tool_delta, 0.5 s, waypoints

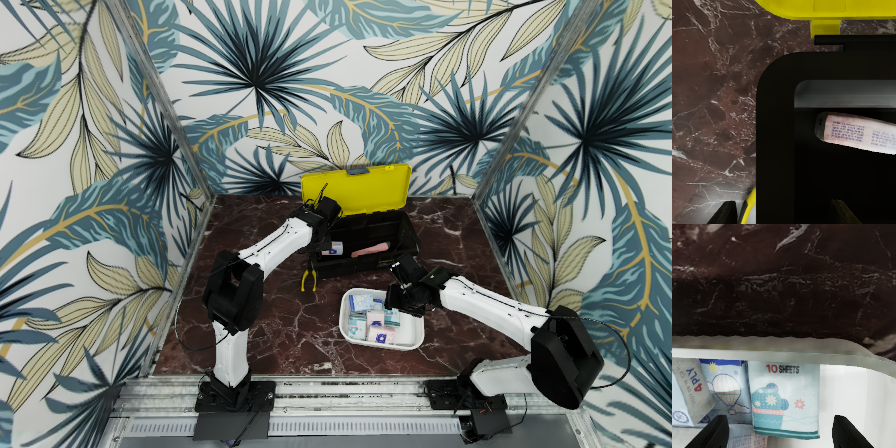R 196 805 333, -16 97 19, 97 20 -17, 58. L -64 756 516, -10 91 40, 98 2 19, 51. Camera 880, 1 78 63, 100 -2 0

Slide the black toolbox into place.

R500500500500500500501 L494497510499496499494
